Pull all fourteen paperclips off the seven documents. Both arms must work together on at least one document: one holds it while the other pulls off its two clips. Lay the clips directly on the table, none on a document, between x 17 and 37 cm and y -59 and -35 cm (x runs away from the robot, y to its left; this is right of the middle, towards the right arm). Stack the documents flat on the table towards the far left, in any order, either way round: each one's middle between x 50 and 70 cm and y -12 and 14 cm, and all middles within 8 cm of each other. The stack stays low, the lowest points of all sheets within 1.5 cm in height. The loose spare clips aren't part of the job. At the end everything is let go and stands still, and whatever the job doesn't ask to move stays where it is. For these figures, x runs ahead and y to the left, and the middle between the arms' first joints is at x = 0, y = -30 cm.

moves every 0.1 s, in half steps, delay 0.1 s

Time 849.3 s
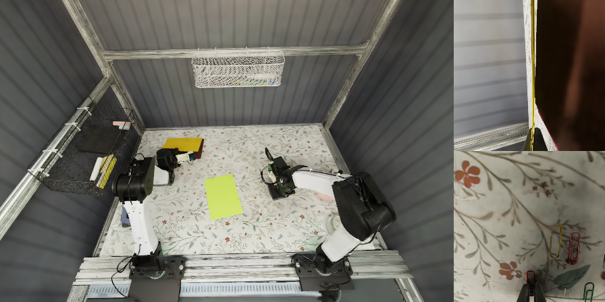C552 R551704343496599515597500525006 L424694407499530595501595470000

hold
R502496501
R503496503
R505496503
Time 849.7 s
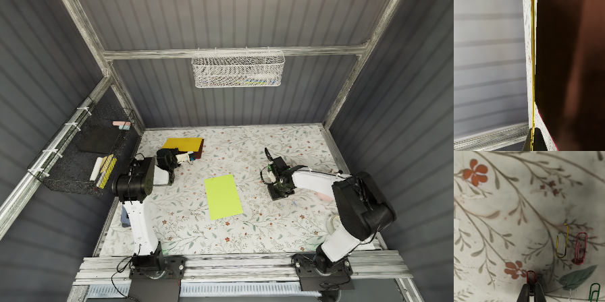C552 R550704343494599515597502526006 L424694407499530595501595470000

R504496505
R504496505
R504496505
R503496503
R503496503502500499514 L500498500502500499524
R503496503502500499511 L502496499502500499524
R501496504502500499506 L500496500502498499517
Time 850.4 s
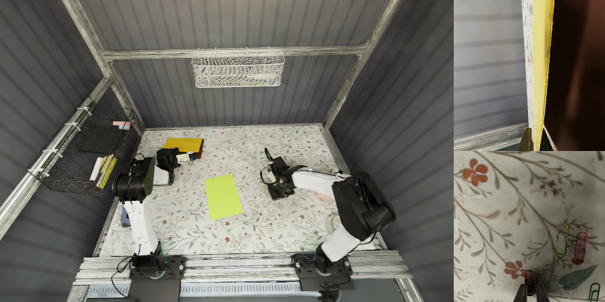C552 R550704343495599515597502526014 L424694407499530595501595470015

R501496504 L498496501
R501496504 L498494501
R501496504 L496494501
R501496504 L496494501
R501496504 L496502495492498500500
R499496504 L497510488479498500500
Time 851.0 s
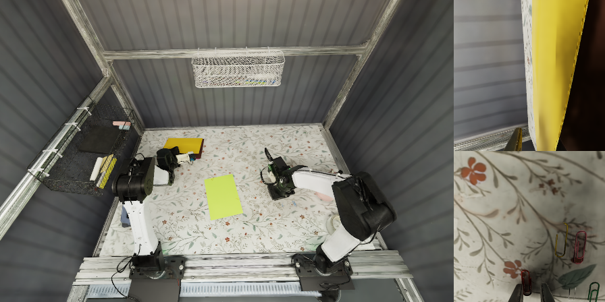C552 R550704343495599514597501525017 L424694407499531595501595469024

R495470504502496501500 L499516482466498499500
R490444503502492501500 L499516480458498499500
R474432503502478501500 L498514471463500500500
R456436500501462502500 L499518457467500501500
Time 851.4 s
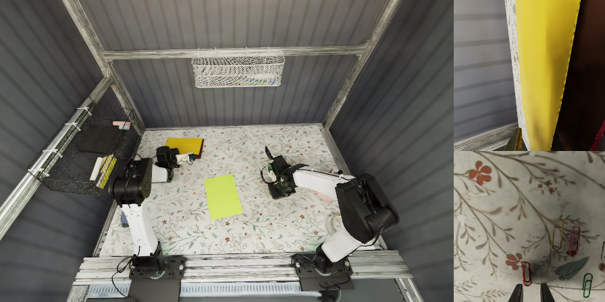C552 R550700343495599515596501527017 L424696405499543590501590457024

R449462489496450499500 L501520442471500500500
R449484481493444498500 L502518433475500501500
R453498480493444498500 L505488436484502500500
R452506482491442498500 L508456446492504500500
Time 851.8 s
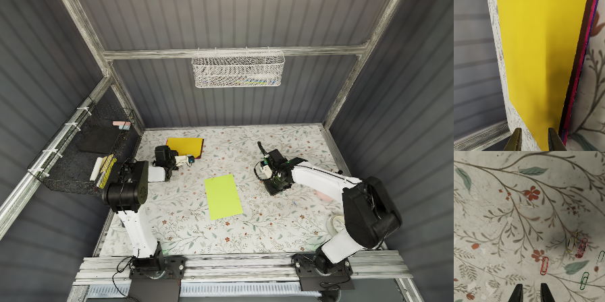C552 R543692344492598517589499546017 L424696398499553585502585447024

R463512487492456500500 L507456465
R460512490492456500500 L529464471506516498505
R456512489494452502500 L553486467509530495505
R444510491494446502500 L572494460515540494507
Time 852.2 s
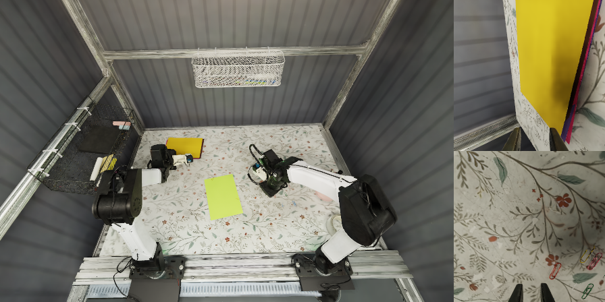C552 R538692343490599514577498564017 L425688393501551586501586449027

R441510489494442502500 L585476468525546491500
R443510489492440502500 L591452477533550491506
R444510486492440502500 L594442480539552491500
R444510484492440502500 L594442478539552491506
